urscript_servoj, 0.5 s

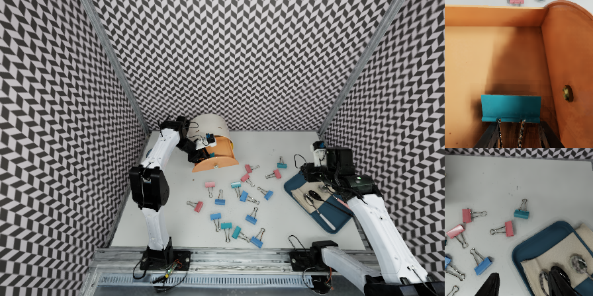R joints 5 59 64 -49 0 0, 297 -279 253, 70 7 -72, 10 -100 0, 46. L joints -8 114 111 -80 41 71, 384 145 197, -2 -66 -75, -98 -12 13, 35. Camera -103 64 880, 63 1 -78, 1 -100 -1
servoj([0.0902, 1.0231, 1.1098, -0.8635, -0.0073, -0.0034]) # right
rq_move(130) # right
servoj([-0.1332, 1.9983, 1.9287, -1.3917, 0.7082, 1.2391]) # left
rq_move(159) # left

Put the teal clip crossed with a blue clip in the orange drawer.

rq_move(129) # right
servoj([-0.1558, 1.9981, 2.1539, -1.5318, 0.6802, 1.1733]) # left
rq_move(167) # left
